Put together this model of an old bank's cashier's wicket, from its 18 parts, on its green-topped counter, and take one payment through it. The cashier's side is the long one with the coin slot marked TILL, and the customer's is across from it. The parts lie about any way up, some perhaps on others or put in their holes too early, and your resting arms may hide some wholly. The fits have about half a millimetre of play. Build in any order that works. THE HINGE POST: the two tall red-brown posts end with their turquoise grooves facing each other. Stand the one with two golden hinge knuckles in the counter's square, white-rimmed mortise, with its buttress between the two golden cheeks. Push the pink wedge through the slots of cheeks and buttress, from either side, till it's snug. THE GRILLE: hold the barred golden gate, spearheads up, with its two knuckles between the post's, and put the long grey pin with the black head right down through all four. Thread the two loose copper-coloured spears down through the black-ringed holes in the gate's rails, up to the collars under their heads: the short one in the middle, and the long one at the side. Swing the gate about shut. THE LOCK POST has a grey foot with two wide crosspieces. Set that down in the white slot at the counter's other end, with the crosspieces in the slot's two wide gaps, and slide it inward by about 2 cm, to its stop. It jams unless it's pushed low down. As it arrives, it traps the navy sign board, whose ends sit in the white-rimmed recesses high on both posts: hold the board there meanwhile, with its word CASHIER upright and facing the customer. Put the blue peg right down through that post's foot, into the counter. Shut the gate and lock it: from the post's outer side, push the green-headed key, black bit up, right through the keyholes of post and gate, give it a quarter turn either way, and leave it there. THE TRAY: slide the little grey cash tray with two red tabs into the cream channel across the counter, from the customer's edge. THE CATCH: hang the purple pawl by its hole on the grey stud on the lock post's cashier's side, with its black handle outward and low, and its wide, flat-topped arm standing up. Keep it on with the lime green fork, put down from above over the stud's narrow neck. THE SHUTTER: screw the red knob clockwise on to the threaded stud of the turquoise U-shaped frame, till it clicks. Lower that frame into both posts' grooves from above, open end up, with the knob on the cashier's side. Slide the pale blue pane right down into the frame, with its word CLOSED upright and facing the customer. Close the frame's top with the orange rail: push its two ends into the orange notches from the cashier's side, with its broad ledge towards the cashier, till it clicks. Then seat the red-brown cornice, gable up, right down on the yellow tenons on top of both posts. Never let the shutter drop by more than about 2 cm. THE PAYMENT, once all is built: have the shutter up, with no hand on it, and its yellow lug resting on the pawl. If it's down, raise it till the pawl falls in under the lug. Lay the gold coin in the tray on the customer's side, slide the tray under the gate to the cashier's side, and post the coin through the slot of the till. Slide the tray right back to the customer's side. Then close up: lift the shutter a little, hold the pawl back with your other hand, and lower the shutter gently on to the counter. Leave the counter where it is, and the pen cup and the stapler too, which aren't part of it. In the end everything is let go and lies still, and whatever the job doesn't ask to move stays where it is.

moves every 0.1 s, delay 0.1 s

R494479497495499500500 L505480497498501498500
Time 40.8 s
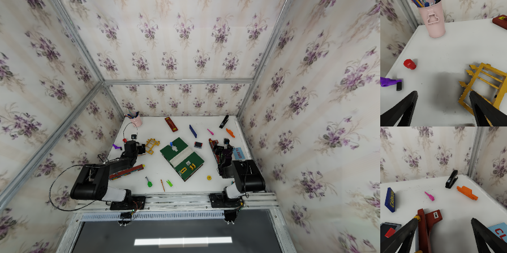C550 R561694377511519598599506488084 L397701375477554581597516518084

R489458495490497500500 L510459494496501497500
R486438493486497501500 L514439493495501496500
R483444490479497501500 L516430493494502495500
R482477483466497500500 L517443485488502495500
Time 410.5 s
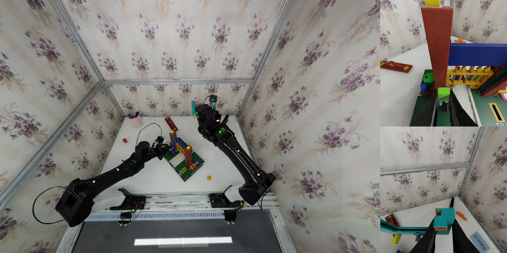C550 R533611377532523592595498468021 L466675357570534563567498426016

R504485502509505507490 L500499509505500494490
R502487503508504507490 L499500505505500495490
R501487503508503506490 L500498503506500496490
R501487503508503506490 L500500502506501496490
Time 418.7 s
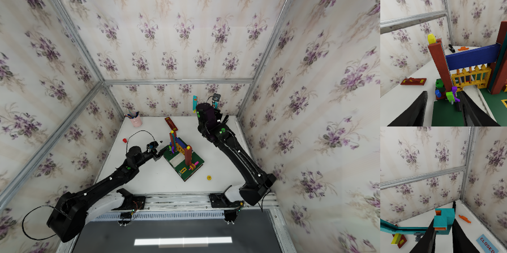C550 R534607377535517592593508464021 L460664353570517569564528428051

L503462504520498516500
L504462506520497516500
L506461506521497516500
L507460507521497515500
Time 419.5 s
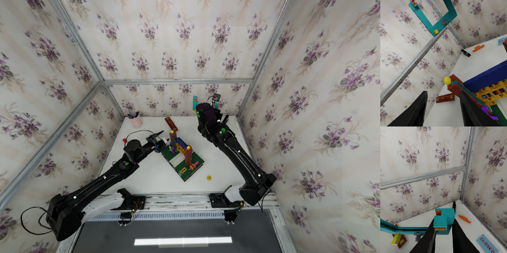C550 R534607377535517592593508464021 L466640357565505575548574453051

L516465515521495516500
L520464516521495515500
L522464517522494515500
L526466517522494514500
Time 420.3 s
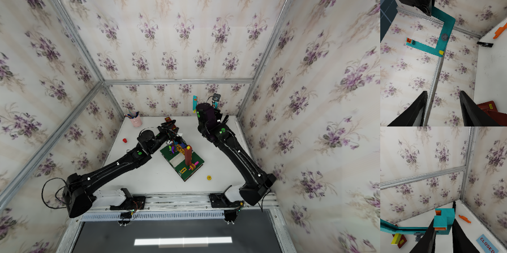C550 R534607377535517592593508464021 L482627366561497579522597487051

L525479514516494508500
L528481514517494508500
L530482513515495507500
L532490512514495507500
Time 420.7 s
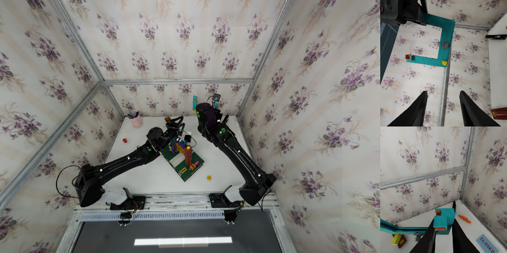C550 R534607377535517592593508464021 L492624370559492580510599503051

L528491511512495506500
L527490510512495504500
L523491509510496503500
L518491508509496502500
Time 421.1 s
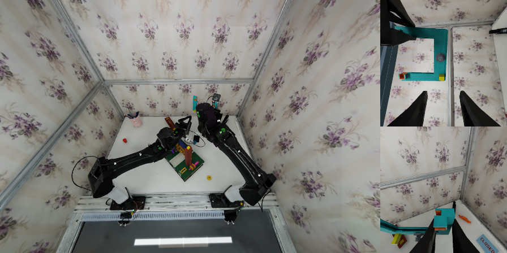C550 R534607377535517592593508464021 L503626373557489581499599514051

L513488509506497500500
L509487510504498498500
L507487511503499497500
L507489511502499497500
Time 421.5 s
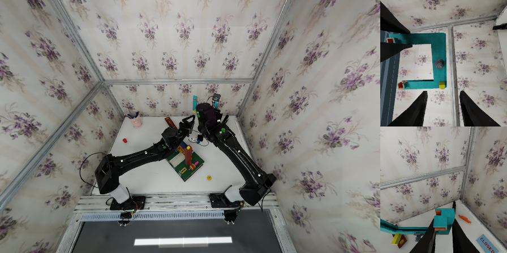C550 R534607377535517592593508464021 L506625375556487582497598518051

L507492512
L507494512
L506495511
L504495509
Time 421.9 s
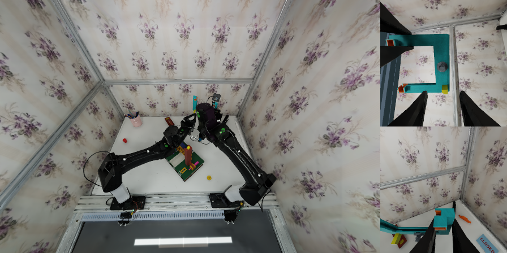C550 R534607377535517592593508464021 L508624377556485582498598519051

L503496508
L501496507
L502497507
L502498507
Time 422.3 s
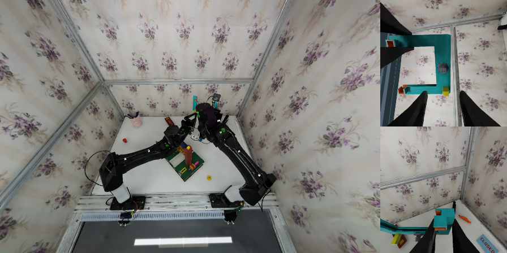C550 R534607377535517592593508464021 L508623377556485582498598520051

L501498507
L501499506
L500499504
hold
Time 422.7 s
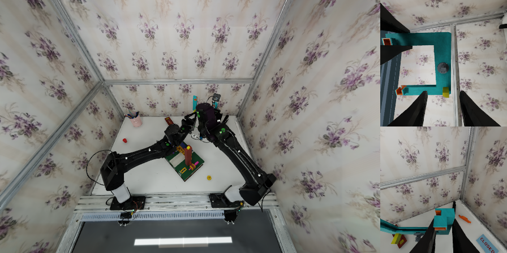C550 R534607377535517592593508464021 L508623379555484582498598520051

hold
hold
hold
hold
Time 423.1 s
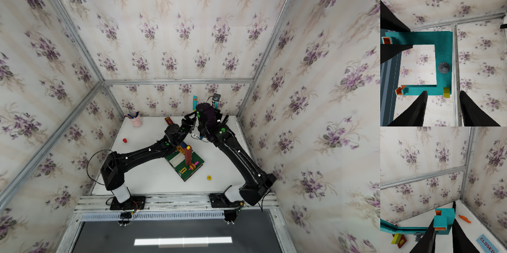C550 R534607377535517592593508464021 L508622379555484582499598520051

L505500507499500499500
L509499513498500498500
L508500512
L508502512
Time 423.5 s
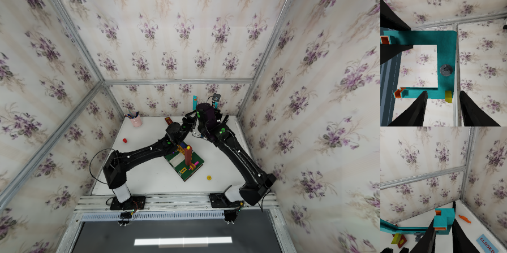C550 R534607377535517592593508464021 L510621381554483582501598520051

L508503510
L508500510
L506503506
L506503505
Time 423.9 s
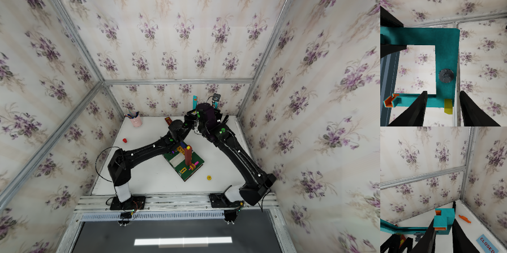C550 R534607377535517592593508464021 L512621385553483583502598519051

L506503505
L507502506
L506503506
L506503506
